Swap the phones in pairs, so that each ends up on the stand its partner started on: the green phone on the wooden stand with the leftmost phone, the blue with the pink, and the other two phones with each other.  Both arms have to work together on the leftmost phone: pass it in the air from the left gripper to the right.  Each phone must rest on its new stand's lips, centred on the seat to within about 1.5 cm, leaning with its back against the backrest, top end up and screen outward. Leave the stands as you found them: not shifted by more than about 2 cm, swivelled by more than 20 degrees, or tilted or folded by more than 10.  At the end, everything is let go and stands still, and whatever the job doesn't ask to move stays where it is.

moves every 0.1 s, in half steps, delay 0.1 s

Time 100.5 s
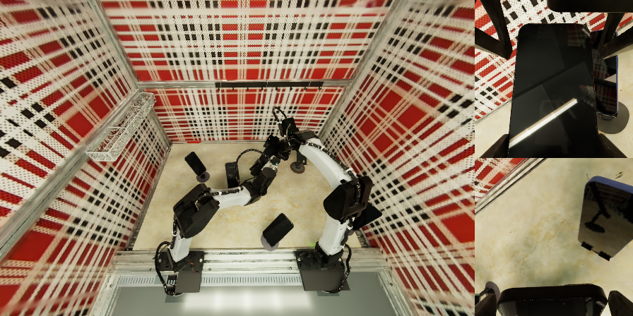C550 R544644386477583550584543466093 L533651369521525595584546470071

R500504504
R501504503
R502504501
R502504501
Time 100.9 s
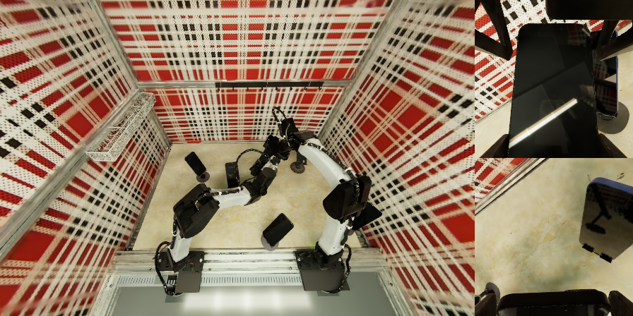C550 R544644387477583551583543466093 L533651369521525595584546470071

R502504501
R502504501
hold
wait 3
R500500500500500500460
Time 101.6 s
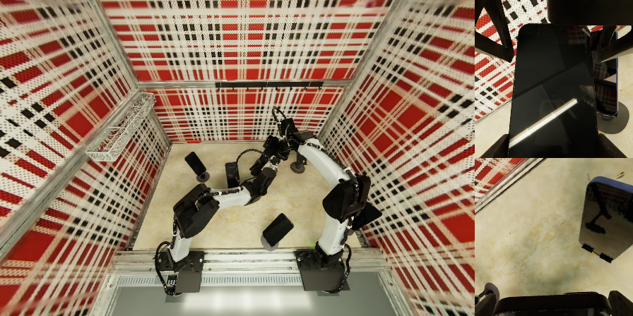C550 R544645387477583550584543466093 L533651369521525595584546470071

R500500500500500500460
R500500500500500500460
R501500498500500500460
R501500498500500500460
